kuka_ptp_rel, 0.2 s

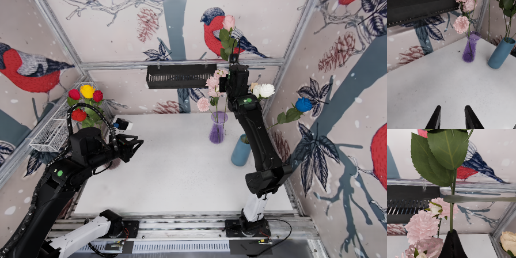R joints 14 103 124 -31 18 -2, 515 -229 473, 98 -6 -17, -5 -100 7, 3. L joints -25 53 74 -46 11 6, 248 154 368, 72 -54 -43, -60 -80 -1, 30. Camera -120 -74 871, 64 1 -77, -1 -100 -2

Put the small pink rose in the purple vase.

R: PTP_REL {A1 -1.99, A2 3.25, A3 0.48, A4 6.43, A5 0.77, A6 0.75}
R: GRIP(0.0)
L: GRIP(30.0)
